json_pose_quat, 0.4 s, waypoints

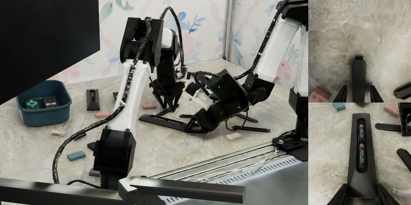R 208 -44 15, 66 43 -62, 55 -84 0, 43. L 365 -55 17, 7 -16 -98, -93 -37 -1, 30. Camera -829 658 639, 80 -44 -40, -48 -88 1
{"right": {"position": [0.208, -0.044, 0.015], "rotation": [0.125, -0.862, -0.258, -0.418], "gripper": 0.043}, "left": {"position": [0.365, -0.055, 0.017], "rotation": [0.045, 0.825, -0.559, 0.075], "gripper": 0.030}}

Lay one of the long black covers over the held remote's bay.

{"right": {"position": [0.209, -0.045, 0.014], "rotation": [0.124, -0.863, -0.258, -0.416], "gripper": 0.032}, "left": {"position": [0.364, -0.054, 0.011], "rotation": [0.045, 0.823, -0.562, 0.070]}}
